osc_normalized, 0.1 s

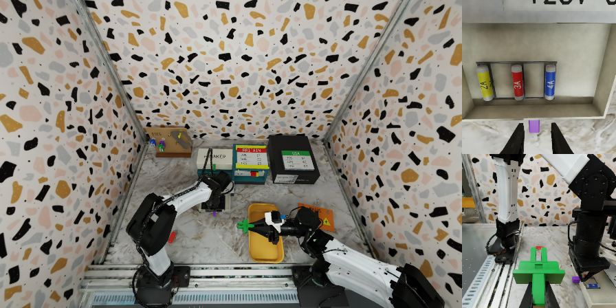R 127 -29 211, 4 100 -5, 100 -4 0, 11. L 264 116 50, 9 -3 -100, -1 -100 3, 27. Camera -100 59 905, 63 -2 -78, -1 -100 2

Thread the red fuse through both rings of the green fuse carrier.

[0.000, 0.000, 0.000, 0.000, 0.000, 0.000, 0.87, 0.021, 0.010, -0.001, -0.004, 0.025, 0.000, 0.42]
